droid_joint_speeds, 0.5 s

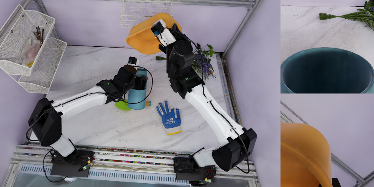R joints 33 83 83 8 32 -49, 429 -134 474, 99 0 12, -9 -71 70, 5. L joints -44 95 71 -10 -14 -24, 378 -2 204, 74 -38 -56, -31 -92 22, 79. Camera -116 -36 915, 49 2 -87, 7 -100 1

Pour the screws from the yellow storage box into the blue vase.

[-0.06, 0.46, 0.67, -1.45, 0.23, 0.97, 1.00, 0.49, -0.26, -0.79, 1.26, -0.10, 0.59, 0.32]
